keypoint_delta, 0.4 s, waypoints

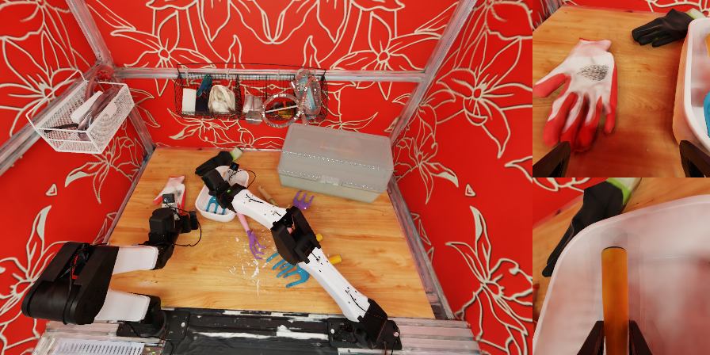R -183 749 591, -21 63 75, 89 44 -13, 20. L -323 740 457, -9 49 87, 99 -2 11, 93. Camera 794, 0 76 65, 100 1 0

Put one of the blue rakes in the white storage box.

R500506500489494502511506498 L500500500
